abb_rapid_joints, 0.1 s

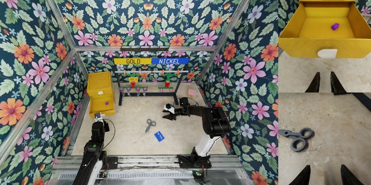R joints 4 104 51 -15 -56 -64, 332 -146 53, 15 83 -54, 98 -19 -2, 52. L joints -5 26 12 -14 -14 -8, 246 327 120, 86 18 -47, 20 -98 -1, 16. Camera -117 68 886, 63 -1 -77, -1 -100 0
T_ROB_R: MoveAbsJ [3.7,104.5,51.2,-15.1,-55.7,-63.7], vmax, fine, tool0;
T_ROB_R: g_MoveTo 52.4;
T_ROB_L: MoveAbsJ [-4.9,26.4,12.2,-14.3,-14.3,-7.7], vmax, fine, tool0;
T_ROB_L: g_MoveTo 16.2;

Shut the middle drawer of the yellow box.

T_ROB_R: g_MoveTo 53.3;
T_ROB_L: MoveAbsJ [-4.5,26.5,12.4,-11.6,-13.6,-7.2], vmax, fine, tool0;
T_ROB_L: g_MoveTo 15.9;
